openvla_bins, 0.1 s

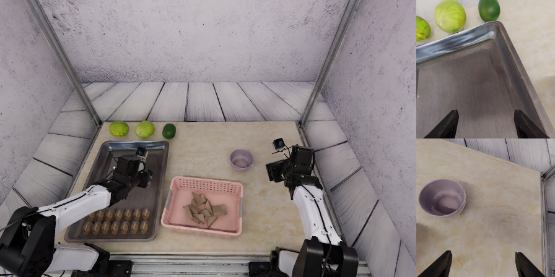R 273 103 867, -3 -12 99, 96 -28 0, 70. L -273 135 927, 6 -13 99, 96 26 -2, 61. Camera 887, -2 -67 -74

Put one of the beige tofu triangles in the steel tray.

128 127 118 117 112 115 207 146 132 119 117 134 140 178
